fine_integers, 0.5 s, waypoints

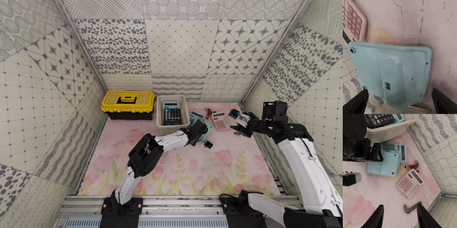R 325 -266 279, 64 33 -70, 74 -50 44, 49. L 386 -120 63, 54 -38 -75, -54 52 -66, 91. Camera -44 60 799, 63 0 -77, 0 -100 0
32469,-26566,27878,23823,15277,11858,4891,38565,-11969,6296,-10799,24135,-8638,9109

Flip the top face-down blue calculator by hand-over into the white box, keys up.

32469,-26567,27878,23823,15276,11857,5010,39217,-12684,4661,-10794,24162,-8589,9202
